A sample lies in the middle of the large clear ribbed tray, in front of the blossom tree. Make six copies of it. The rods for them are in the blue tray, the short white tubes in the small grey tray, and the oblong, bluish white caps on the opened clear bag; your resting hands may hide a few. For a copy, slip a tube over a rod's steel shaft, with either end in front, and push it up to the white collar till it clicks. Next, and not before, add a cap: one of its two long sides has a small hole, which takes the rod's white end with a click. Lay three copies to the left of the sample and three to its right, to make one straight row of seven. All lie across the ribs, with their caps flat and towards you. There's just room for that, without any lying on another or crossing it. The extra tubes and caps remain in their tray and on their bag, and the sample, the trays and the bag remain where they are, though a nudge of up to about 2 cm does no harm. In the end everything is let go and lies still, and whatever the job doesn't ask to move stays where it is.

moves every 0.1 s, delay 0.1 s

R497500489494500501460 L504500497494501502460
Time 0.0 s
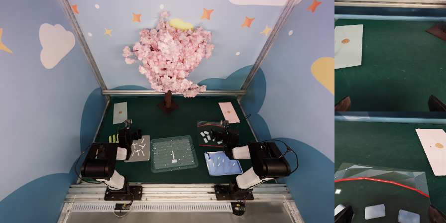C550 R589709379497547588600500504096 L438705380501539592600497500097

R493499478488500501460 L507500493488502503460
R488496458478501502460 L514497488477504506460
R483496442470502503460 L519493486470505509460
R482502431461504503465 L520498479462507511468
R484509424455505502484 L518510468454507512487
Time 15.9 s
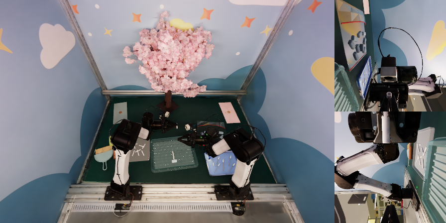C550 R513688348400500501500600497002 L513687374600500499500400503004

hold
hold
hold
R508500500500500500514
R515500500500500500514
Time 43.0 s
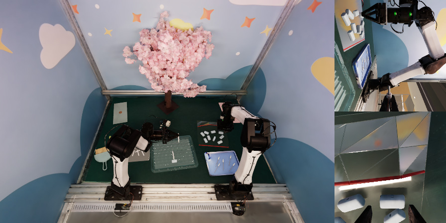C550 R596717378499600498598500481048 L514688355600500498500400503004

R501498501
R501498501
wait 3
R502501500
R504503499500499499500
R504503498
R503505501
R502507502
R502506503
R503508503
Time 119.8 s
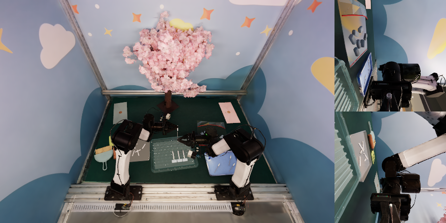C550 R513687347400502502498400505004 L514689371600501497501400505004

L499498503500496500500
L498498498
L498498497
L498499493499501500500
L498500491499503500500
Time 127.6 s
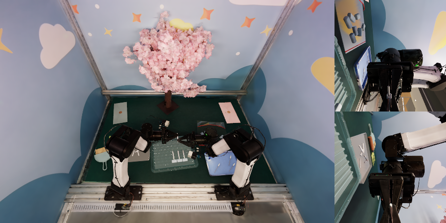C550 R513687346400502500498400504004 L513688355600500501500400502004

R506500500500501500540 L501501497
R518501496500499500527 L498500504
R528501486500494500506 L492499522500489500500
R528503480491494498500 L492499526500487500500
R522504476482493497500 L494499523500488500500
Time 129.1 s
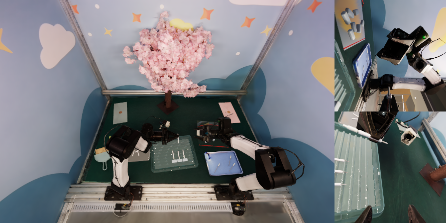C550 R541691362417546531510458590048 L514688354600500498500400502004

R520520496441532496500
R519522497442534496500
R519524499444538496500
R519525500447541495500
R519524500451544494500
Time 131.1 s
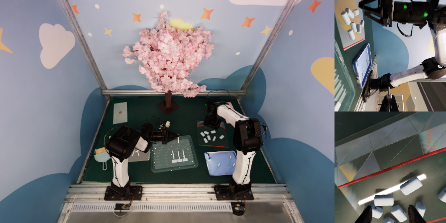C550 R574711381505600505589498455048 L514688354600500498500400502004

R483521486492498507500
R483520486492498507500
R483520485492497507500
R483520485492497507500
R484517487492497507500
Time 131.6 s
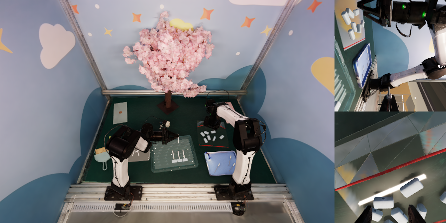C550 R574713381505600504589497455048 L514688354600501498501400503004

R486511491495498506500
R490503496497499505500
R494499498499499504500
R497498499
R499498500
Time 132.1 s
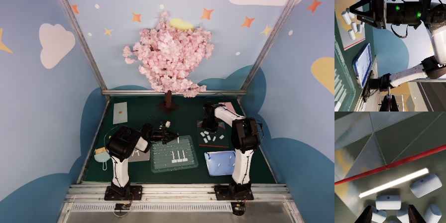C550 R570717378500600498590500456048 L514688354600501498501400503004

R501498500
R502498500
R502498500
R501498500
R501498500
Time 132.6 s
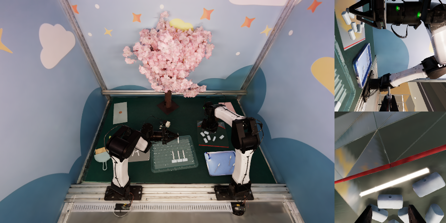C550 R570717378499600498590500457048 L514688354600501498501400503004

R501498500
R501498500
R501498501
R501498501
R500501501
R499503502
R499506502
R500509503
R500510503
R501512501
R501514500
R501513499
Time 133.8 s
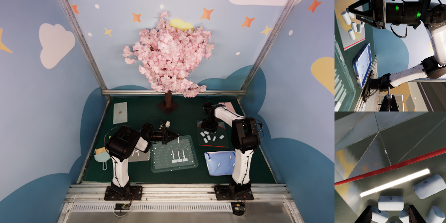C550 R570717378498600499590501457048 L514688354600501498501400503004

R501511500
R501509501
R501509500
R500509500
R501509500
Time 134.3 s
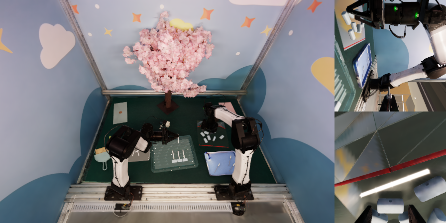C550 R570718378498600499590501457048 L514688354600501498501400503004

R501508500
R501506500
R500504500
R501501500
hold
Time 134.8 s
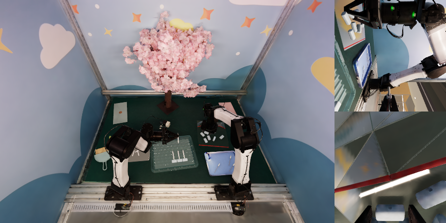C550 R570720378499600498590500457048 L514688354600501498501400503004

hold
hold
R500499500500500500477
R500499500500500500477
R500499500500500500487
R500499500500500500494
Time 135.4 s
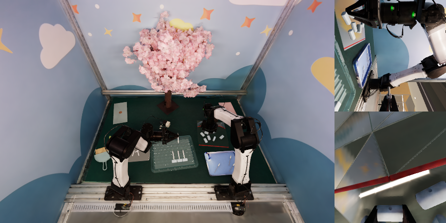C550 R570721378499600498590500457031 L514688354600501498501400503004

R500487500500500500494
R500474500500500500494
R494465495500498507505
R488458493501496514500
R471454476501492528500
R458449464502490539500
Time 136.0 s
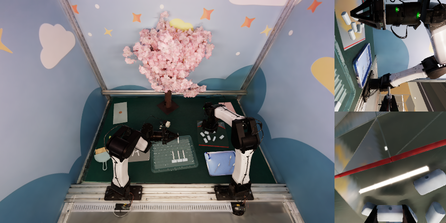C550 R568716376494600495591503459030 L514688354600501498501400503004

R448452452503488546500
R440456450504487550500
R435460452506487553500
R432461455509487555500
R430459457512488556500
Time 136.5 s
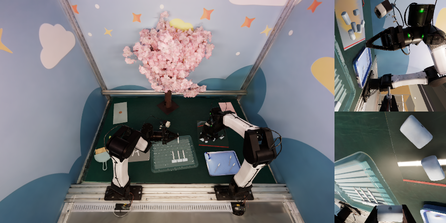C550 R553705355448585491582547468030 L514688354600501498501400503004

R430456459515488557500
R429453461517489557500
R430451463518490558500
R436450471518492555500
R441446478519493553500
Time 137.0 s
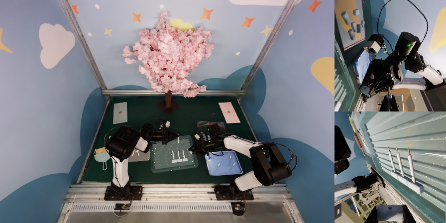C550 R531703334412546489548585478031 L514688354600501498501400503004

R447447483519494548500
R451450480518493545500
R461453486515493539500
R470453493514493534500
R478452498514493529500
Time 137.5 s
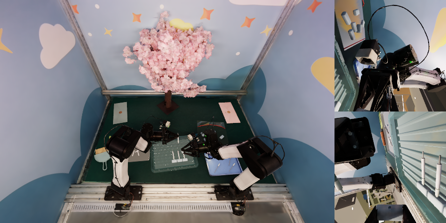C550 R518700335403522493523596484031 L514688354600501498501400503004

R486455501514494524500
R492460501513494518500
R497466501512495513500
R498472499511495509500
R498479499509496507500
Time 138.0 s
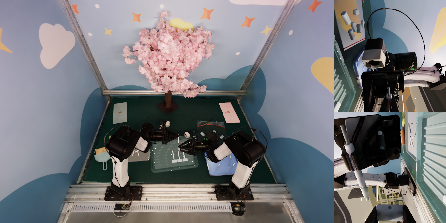C550 R514694337400505492506599489031 L514688354600501498501400503004

R498483499508496505500
R499485499508497505500
R499486499508497504500
R499488499507497504500
R499492499505498503500
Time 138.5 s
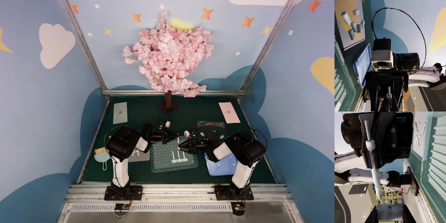C550 R514691336400502490503600493031 L514688354600501498501400503004

R499495499503499502500
hold
hold
R500502501
R500502501
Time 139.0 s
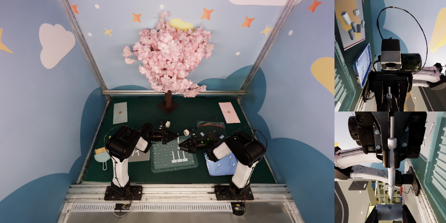C550 R513688336401499488500600498031 L514688354600501498501400503004

R500502501
R500502501
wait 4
R500500503
R499499506
R499499507
R500500505
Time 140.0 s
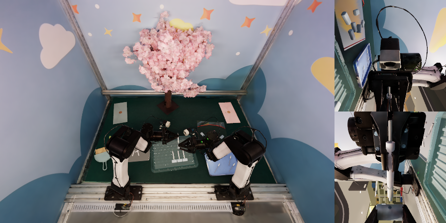C550 R513688337401499488500600498031 L514688354600501498501400503004

R501502502
R501503501
R502502501
R502502501
R502501501
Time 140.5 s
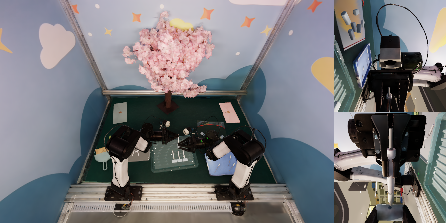C550 R513688338401499488500600497031 L514688354600501498501400503004

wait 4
R499500504500502500500
R499500507500504500500
R499500508500505500500
R499500510500506500500
R499499513500508500500
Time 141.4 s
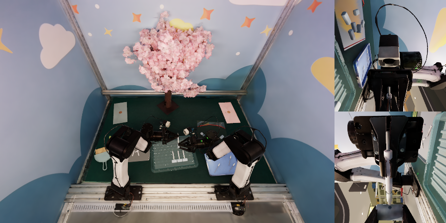C550 R513688338401500489500600497031 L514688354600501498501400503004

R499499514500509500500
R499499513500508500500
R499499511501507500500
R499498510501506500500
R499498509501506500500
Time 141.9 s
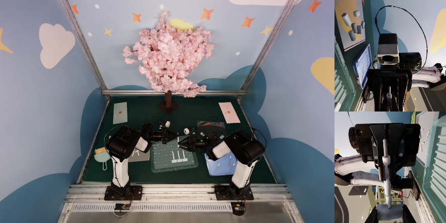C550 R513689340400500493500600496031 L514688354600501499501400503004

R499498509501506500500
R499498509501506500500
R500498508501505500500
R500498506501504500500
R500498503
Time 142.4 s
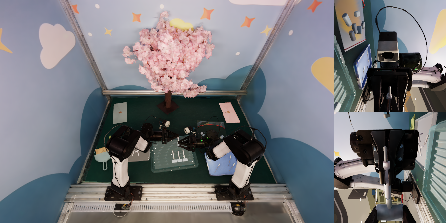C550 R513689341400500496501600496031 L513688354600501500501400503004

R500498502
R500498502
R500498502
R500498501
L500499498
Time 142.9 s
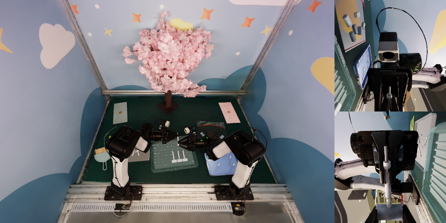C550 R513689342400501497501600496031 L513688355600501500501400503004

R502499501501500501516 L500500498
R503499501501500501516 L500499498
R513499500501499501511
R522499494501496501500 L500500503
R536499490501494501500 L498500505500497500500
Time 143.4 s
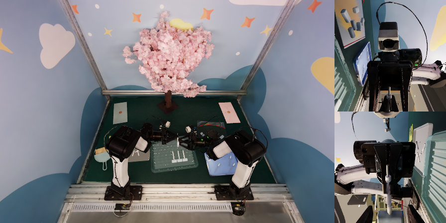C550 R514689345400501503501600496045 L513688353600501497501400503004

R546499483500492501500 L497500506500497500500
R544499478499489494500 L500503504499497507500
R538500474497487487500 L505506502499498513500
R542507471492487476500 L512510498498497526500
R533515470488487479500 L511507499500498522500
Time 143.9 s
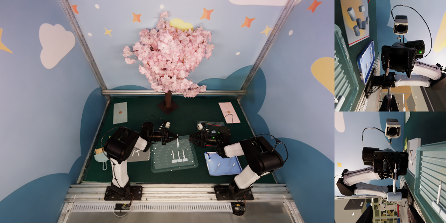C550 R531685349401506511507600501046 L514689353600507496507400504004

R552530467478491469500 L513519493497498531500
R570531459474495460500 L512534489494496540500
R587525453474497453500 L514539486492495548500
R600521447474499445500 L512537483494495552500
R609520440472500440500 L506537483494494554500
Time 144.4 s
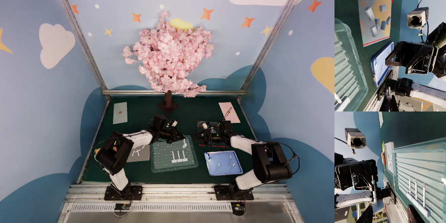C550 R543694353407534513533594492046 L525690351591541497541409503004

R613521432469501437500 L500541483494493556500
R612523428468502437500 L496549484493492558500
R602525430469504441500 L491553483493492559500
R584528439473505449500 L487550483494491559500
R563530454479506460500 L481542486496491555500
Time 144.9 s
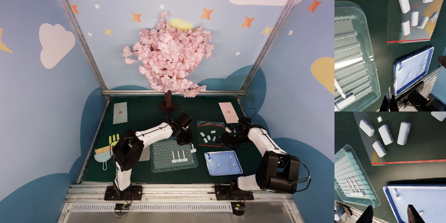C550 R583701343456589511583545468046 L537698346555584497584446506004

R552529468486508467500 L476536488497491551500
R536528477491509475500 L469529490498491543500
R524525486495509481500 L466524492498492537500
R510524494498506490500 L466522493499494527500
R501525497499505497500 L470523495499496520500
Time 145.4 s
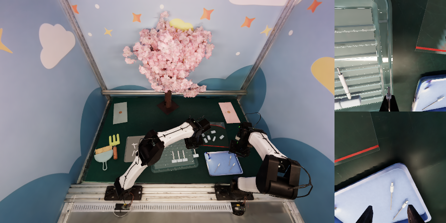C550 R602710333499600499591501458046 L540708343515599497598485511004

R493521498499503503500 L474521496499497515500
R490519498499502505500 L479520496499498512500
R488514497498502507500 L481518496499498511500
R487512495497501507500 L482516496499498510500
R486510494497501507500 L484513497500498509500
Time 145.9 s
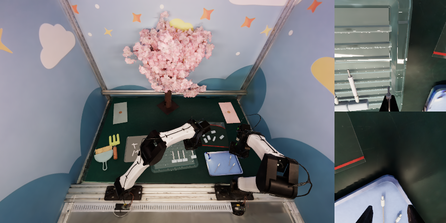C550 R605714334505600502590496456046 L537711343508600497599492513004

R485510493496501508500 L484512497500498509500
R485510492496501508500 L484511497500498509500
R485510492496501508500 L485510498500498509500
R486508493497501508500 L486509497499499508500
R488505496498501506500 L489507496499499507500
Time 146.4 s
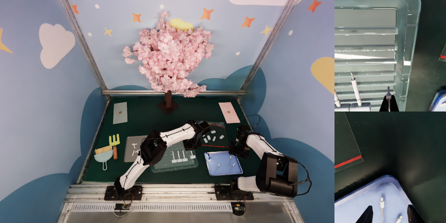C550 R604716333504600500590496456046 L536713343505600498599495514004

R492502499499501504500 L492504496499500504500
R495501499 L496501497
R498500499 L498500498
L501498500
L501498501
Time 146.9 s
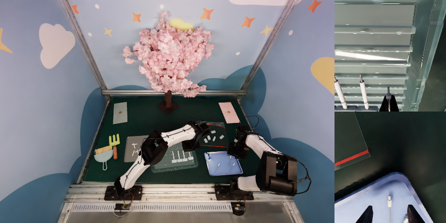C550 R601717333499600499589500455046 L533715342500600497599501514004

L501497501
L501497501
L501497501
L501498501
L501498501
L501498501
L501498501
R501500501500500500470 L499500502
